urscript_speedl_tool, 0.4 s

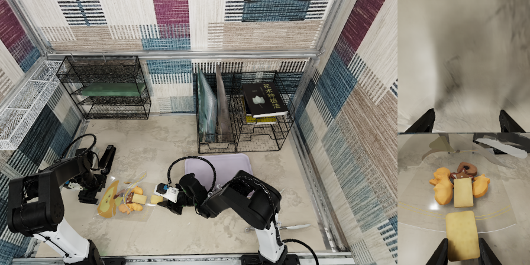R -164 859 354, -87 46 16, 16 -3 99, 33. L -443 888 391, -3 100 0, 12 1 99, 70. Camera 909, -1 77 63, 100 2 0

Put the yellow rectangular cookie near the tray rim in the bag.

speedl(in_tool([0.034, 0.004, 0.081, -0.05, 0.06, -0.08]), a=5) # right
rq_move(255) # right
speedl(in_tool([0.000, 0.000, 0.000, 0.00, 0.00, 0.00]), a=5) # left
rq_move(62) # left
